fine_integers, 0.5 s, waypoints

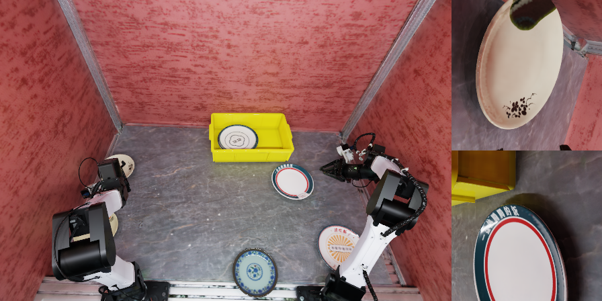R 446 -374 90, 42 66 -62, 5 -70 -71, 27. L 378 454 94, 68 39 -62, 53 31 79, 31. Camera -114 56 883, 63 -2 -78, 2 -100 4
44561,-37393,8992,-22909,1509,-5304,2724,37798,45405,9443,12449,21521,10424,3138

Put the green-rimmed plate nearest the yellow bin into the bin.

44268,-35959,1507,-22888,1480,-5374,2818,37796,45408,9439,12458,21526,10434,3032
